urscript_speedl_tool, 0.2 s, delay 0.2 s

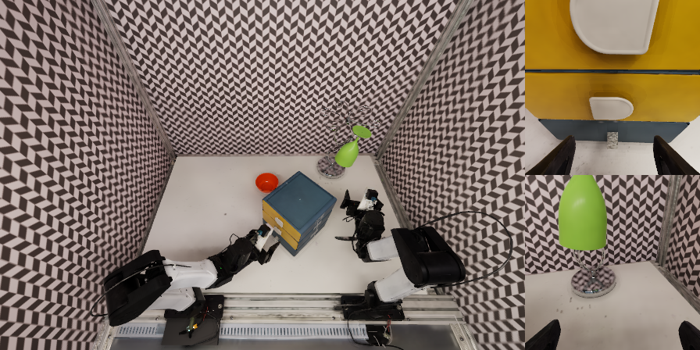R 381 735 485, 19 6 98, 98 3 -19, 93. L 19 777 324, 68 36 64, 69 0 -73, 64. Camera 889, -1 78 63, 100 2 0

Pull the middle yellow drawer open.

speedl(in_tool([0.000, 0.000, 0.000, 0.00, 0.00, 0.00]), a=5) # right
rq_move(0) # right
speedl(in_tool([0.009, -0.002, 0.023, -0.01, 0.09, 0.00]), a=5) # left
rq_move(99) # left
